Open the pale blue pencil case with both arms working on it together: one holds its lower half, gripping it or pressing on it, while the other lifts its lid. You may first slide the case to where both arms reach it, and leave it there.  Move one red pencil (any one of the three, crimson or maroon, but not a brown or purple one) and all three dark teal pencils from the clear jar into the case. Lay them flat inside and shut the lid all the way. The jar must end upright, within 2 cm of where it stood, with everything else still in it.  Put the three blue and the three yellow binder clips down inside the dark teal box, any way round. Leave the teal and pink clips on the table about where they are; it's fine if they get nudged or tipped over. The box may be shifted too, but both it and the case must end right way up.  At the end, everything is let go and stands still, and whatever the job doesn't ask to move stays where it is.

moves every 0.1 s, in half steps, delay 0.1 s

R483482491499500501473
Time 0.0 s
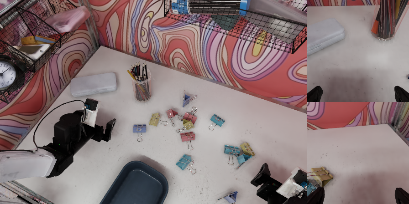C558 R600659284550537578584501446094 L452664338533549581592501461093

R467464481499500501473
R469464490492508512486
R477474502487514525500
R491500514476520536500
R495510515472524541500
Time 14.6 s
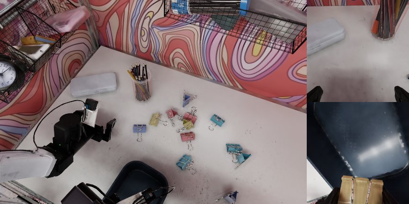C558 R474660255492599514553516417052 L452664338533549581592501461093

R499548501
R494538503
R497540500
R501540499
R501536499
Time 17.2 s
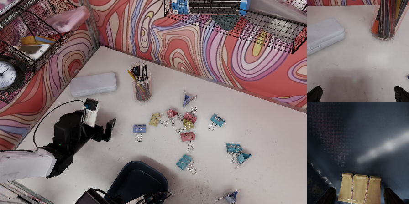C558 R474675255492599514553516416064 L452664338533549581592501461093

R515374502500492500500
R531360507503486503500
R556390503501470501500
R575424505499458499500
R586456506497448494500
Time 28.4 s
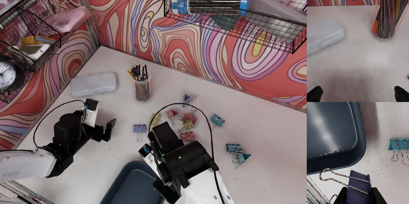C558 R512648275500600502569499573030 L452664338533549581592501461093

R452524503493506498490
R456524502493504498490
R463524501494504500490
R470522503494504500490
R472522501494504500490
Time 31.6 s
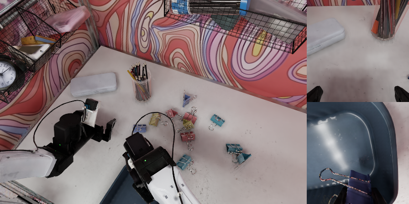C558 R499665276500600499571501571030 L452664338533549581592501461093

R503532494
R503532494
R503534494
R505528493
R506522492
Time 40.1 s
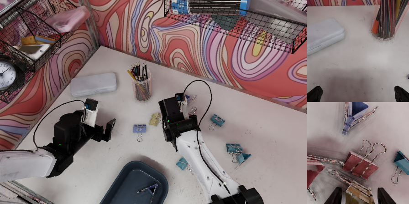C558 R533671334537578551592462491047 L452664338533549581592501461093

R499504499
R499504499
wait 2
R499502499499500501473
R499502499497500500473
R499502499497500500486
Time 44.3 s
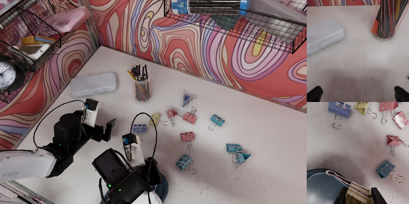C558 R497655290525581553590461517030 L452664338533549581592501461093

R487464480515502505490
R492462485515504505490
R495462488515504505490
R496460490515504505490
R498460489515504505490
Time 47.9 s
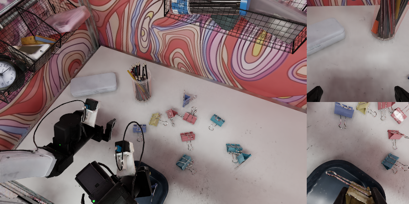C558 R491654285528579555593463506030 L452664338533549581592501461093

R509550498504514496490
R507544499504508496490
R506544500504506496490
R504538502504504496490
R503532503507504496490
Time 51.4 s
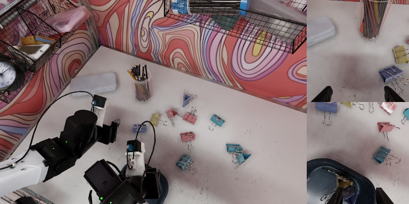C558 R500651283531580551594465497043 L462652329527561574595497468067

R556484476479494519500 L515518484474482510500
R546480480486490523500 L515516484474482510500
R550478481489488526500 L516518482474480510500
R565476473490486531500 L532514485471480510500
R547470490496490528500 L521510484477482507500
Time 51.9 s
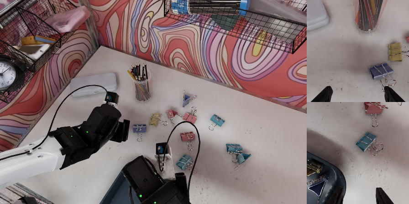C558 R517651277526588539596472501043 L470653328519573566597496477067

R541470492501486528500 L512514484475482509500
R543476491504484529500 L511516482473480511500
R556478482503482530500 L522518483470480511500
R541472492504484526500 L515514484477486510500
R536468498513480526500 L507520481475484512500
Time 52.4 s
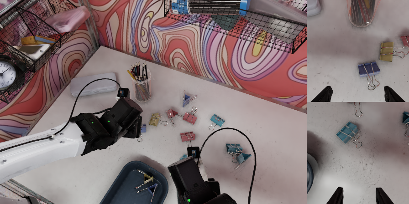C558 R533650273515592537599483501043 L478654327513581557599495486067

R538474495514478525500 L504522480471484513500
R556476487516478526500 L516524482468484513500
R538470498517480522500 L511520479474488510500
R532466503522476521500 L505532479471488510500
R535470500526474520500 L502542482468486510500
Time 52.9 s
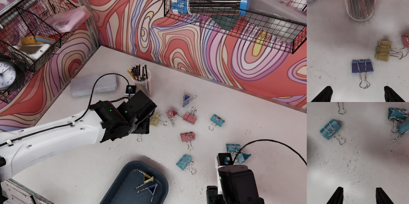C558 R546648270505591541600493503043 L482655327506588548600497495067

R550470495527476518500 L508548488467486511500
R538468500526478517500 L502542487471488510500
R521464508528474513500 L492528483480492507500
R514468509528474510500 L487516482487494506500
R515470505526476508500 L485508487490496507500
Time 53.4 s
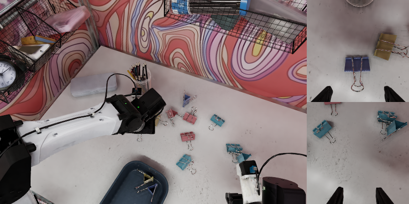C558 R558648268497588548600499508043 L486661327501593536600498500067

R514468506526478508500 L486508488493496507500
R509466510525480507500 L488508489493496507500
R502468511525480507500 L489506491493498507500
R501468510524482505500 L490506492494498505500
R501468510524484505500 L493506495
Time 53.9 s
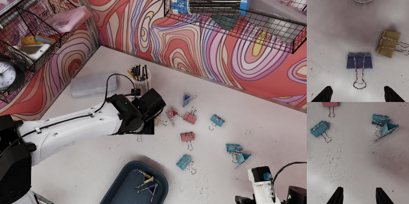C558 R563648266493585553599500512043 L485661326500594534600500501067

R501468510522484504500 L494506497
R501468510521484505500 L496504498
R497468511521486505500
R491470511518488505500
R488470511518488505500
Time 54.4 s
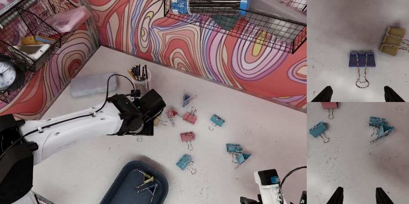C558 R566647266492583556599500514043 L484662325498595533600502502067

R488470511517488504500
R488470511517490504500
R488472511515490505500
R490476509514492504500
R493486507508494503500
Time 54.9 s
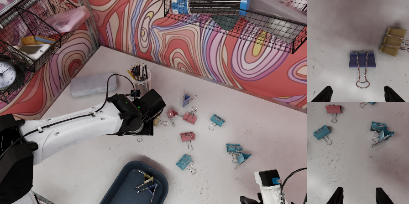C558 R565645267489580559598500517043 L484662325498595533600502502067

R496492504504496502500
hold
hold
hold
hold
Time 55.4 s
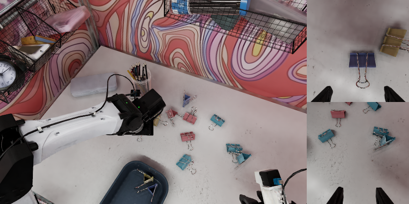C558 R565643267487578561598501520043 L484662325498594533600502502067

L507524510
L512544516
L512548516
L506554513
L504546513
L501544513
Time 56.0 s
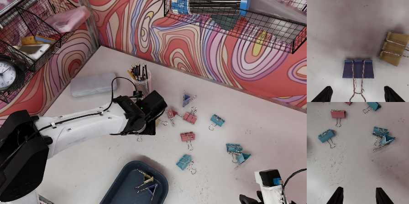C558 R565643267487578561598501520043 L486668328498594533600501503067

L501536507
L498534504
L499530501
L496532501
L496534501
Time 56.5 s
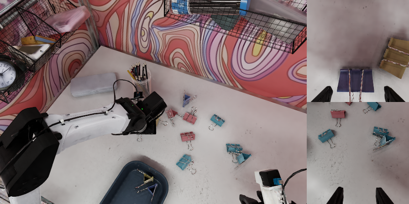C558 R565643267487578561598501520043 L486672330499594534600500503067

L496534501
L496532501
L494530500
L494524497
L495520494
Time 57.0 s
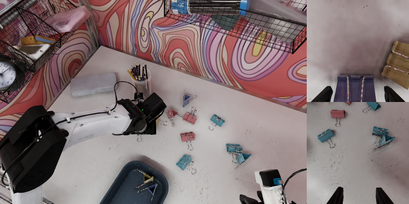C558 R565643267487578561598501520043 L486676332499594534600500504067

L495516494
L493516493
L493516493
L493516493
L495514494
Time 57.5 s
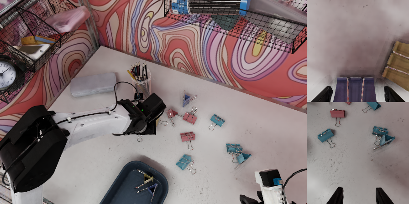C558 R565643267487578561598501520043 L486677331499594534600500503067

L496510496
L499504499
hold
hold
hold
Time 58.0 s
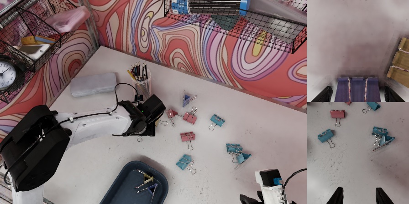C558 R565643267487578561598501520043 L485678331498594533600501502067

L500498500500498500473
L500498500501498499473
L500498500501498499486
L500500500500498500491
L500498500500498500491
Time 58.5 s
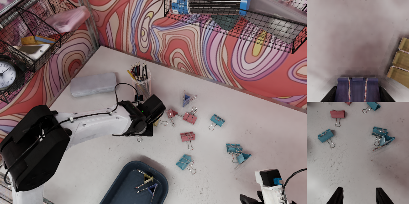C558 R565643267487578561598501520043 L485678331498594533600501502049

L500498500500500500491
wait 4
L500456500
L500414500
L503376492
L505348482503498494490
L501374450500494494490
L494414422497490497490
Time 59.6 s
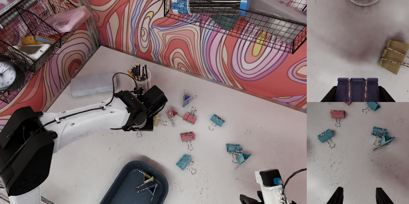C558 R565643267487578561598501520043 L486664331498595532600501503049

L493454406492490500490
L491478398490490501490
L486484402492486500490
L489482407493486498490
L493476406494486497490
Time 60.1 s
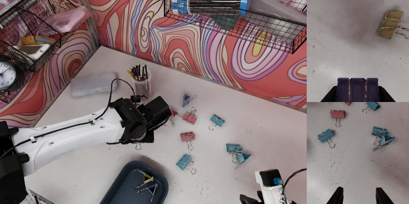C558 R565643267487578561598501520043 L486658314496596528600502508049

L496476406495484494490
L493480406493484495490
L491482406493484495490
L489482405493484495490
L488484406493484498490
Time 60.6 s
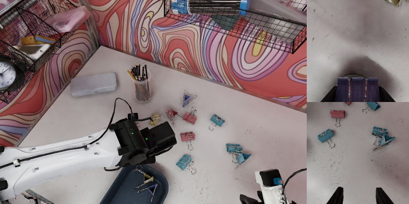C558 R565643267487578561598501520043 L486657297496597525599501515049

L489484405493484498490
L488486406493484498490
L483488410493484498490
L482488435493486498490
L483490448493488498490
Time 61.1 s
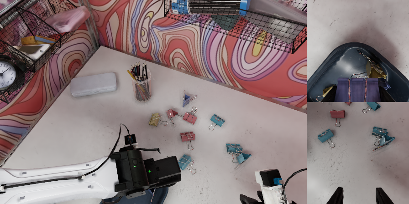C558 R565643267487578561598501520043 L487657280495598521598500521049

L485494454496488498490
L484494452497492500490
L487494453497494500490
L486492464496494498490
L484490471497494500490
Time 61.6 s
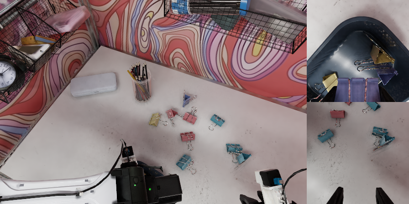C558 R565643267487578561598501520043 L486658272495598519597500526049

L486490472
L487490471497498500490
L486492472
L484492477496498501490
L485490481
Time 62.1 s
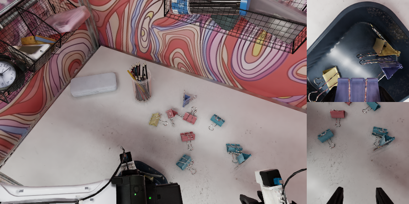C558 R565643267487578561598501520043 L486658268495598518596500528049

L487488485
L486488488
L485486489
L485488489
L485488489
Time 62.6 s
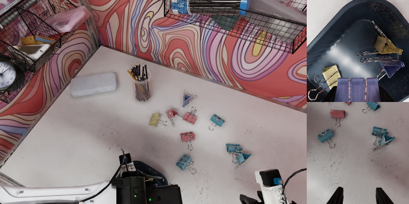C558 R565643267487578561598501520043 L486658267495598517596500529049

L488490492
L490494495
L494498497
hold
hold
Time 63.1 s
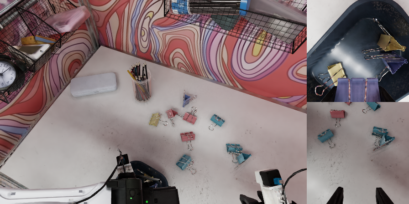C558 R565643267487578561598501520043 L484657266494599516596501529049

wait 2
L501506501
L503512500
L503518500
L508518500
L511520501
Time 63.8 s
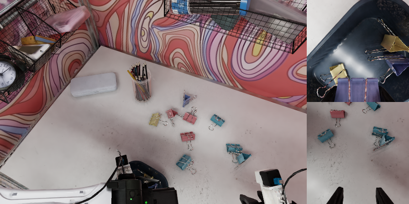C558 R565643267487578561598501520043 L483658266493598516596502528049

L514522501
L514524501
L511526501
L511528501
L511532501
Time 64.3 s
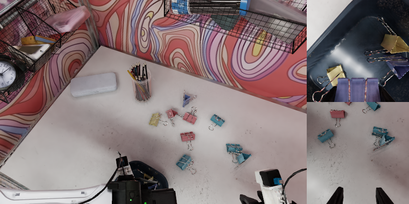C558 R565643267487578561598501520043 L484661266494599516596501528049

L513532499
L513534499
L511530501
L511530501
L511530501
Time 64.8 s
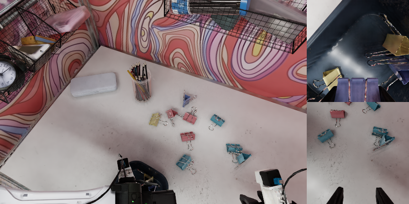C558 R565643267487578561598501520043 L484664265495599516596501528049

L508532500
L508532500
L508532500
L511532501
L511534501
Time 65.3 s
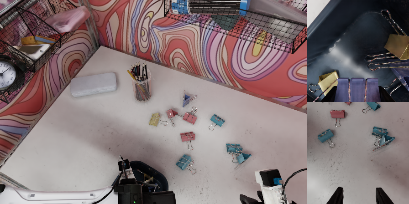C558 R565643267487578561598501520043 L484668265495599516596501528049

L510534499
L508534500
L510532499
L508532500
L510532499
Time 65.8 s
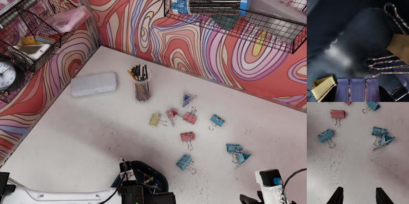C558 R565643267487578561598501520043 L485671265495599516596501528049

L508530500
L508524500
L507520502
L506516500
L504516502
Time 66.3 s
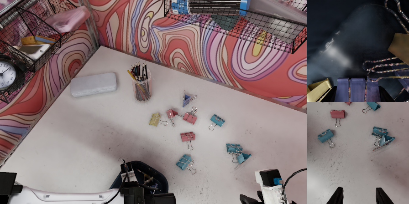C558 R565643267487578561598501520043 L485674265495599516596500528049

L503516500
L503516500
L503514500
L503508500
hold
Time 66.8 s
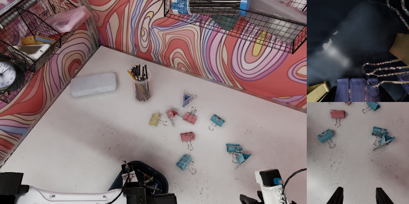C558 R565643267487578561598501520043 L486675265494599516596501528049

hold
hold
hold
hold
L499496501500500500514
L499494501500500500514
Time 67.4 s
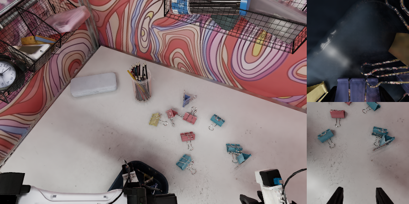C558 R565643267487578561598501520043 L486676265495599516596501528050

L499446501500500500510
L499400501
L503378519501508499500
L507378534503516497500
L493416546503530503500
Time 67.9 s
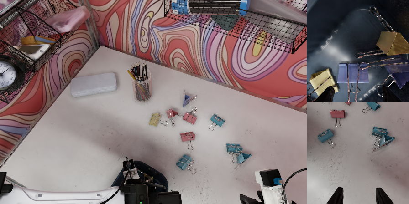C558 R565643267487578561598501520043 L488665266497599516596499527061

L486448556504542510500
L488466562505550509500
L498468566507558505500
L509470573508560500500
L516472577510562499500
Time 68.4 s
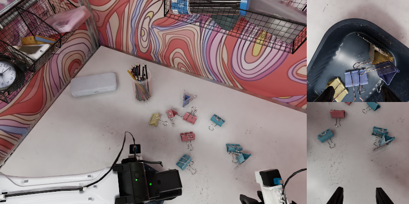C558 R565643267487578561598501520043 L487659275495599516600505504061

L523470579510562496500
L526472582510564496500
L526476582510564496500
L526480582511564498500
L526484579510564499500
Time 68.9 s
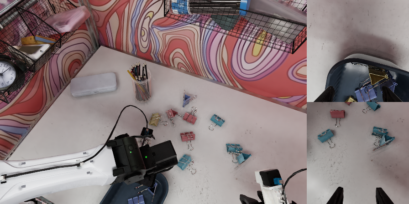C558 R565643267487578561598501520043 L488657288500598519595506471061

L529484579509564498500
L529482579509562498500
L530482578507562496500
L530482578507564496500
L530482578507564496500
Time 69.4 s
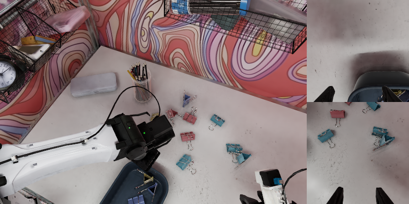C558 R565643267487578561598501520043 L489657301503598519580509440061

L530482578507564496500
L529482576509564495500
L529480576507564493500
L529480576507564493500
L530480578507564493500
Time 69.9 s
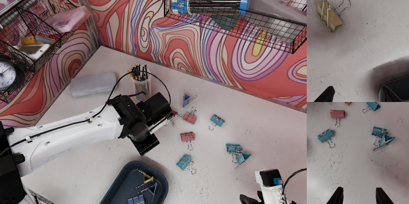C558 R565643267487578561598501520043 L491657314508598518555511417061

L529482576507564496500
L526484571507564496500
L524486568506564497500
L518488559506562497500
L518490556506562497500
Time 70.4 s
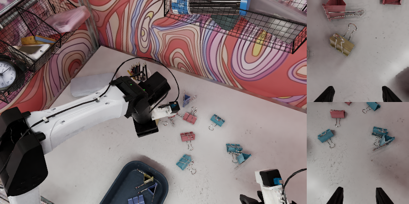C558 R565643267487578561598501520043 L495656327513598516523513404062

L516496550504560496500
L518500546504556496500
L516500539504548496500
L516502529503540494500
L516500523503532494500
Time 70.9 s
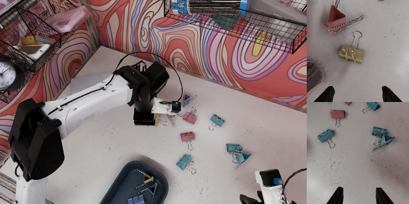C558 R565643267487578561598501520043 L496659335515598513492514401062

L514500522502526493500
L514502522503522492500
L513502523503520492500
L514502525503520492500
L516500523503518492500
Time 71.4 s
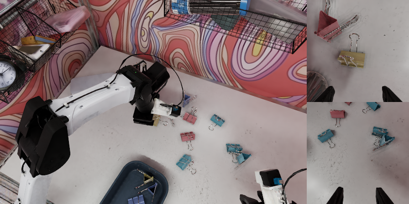C558 R565643267487578561598501520043 L497662336515598510478513403062

L514494522505512490500
L513488520503508489500
L513484520503504489500
L512484519503504489500
L512484519503502489500
